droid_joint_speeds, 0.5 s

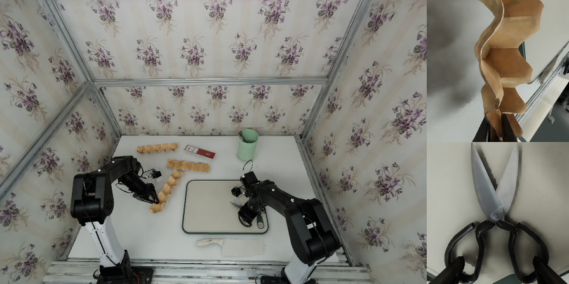R joints 23 99 56 -44 -2 -25, 272 -179 27, 6 6 -100, 75 -66 0, 75. L joints 8 114 76 -74 33 34, 287 250 67, -24 -59 -77, -24 -74 63, 10. Camera -108 -53 916, 67 6 -74, 6 -100 -2

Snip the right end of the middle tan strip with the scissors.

[0.00, 0.00, 0.00, 0.00, 0.00, 0.00, 0.18, -0.64, -0.04, 0.31, 0.24, -0.87, 0.14, 1.00]
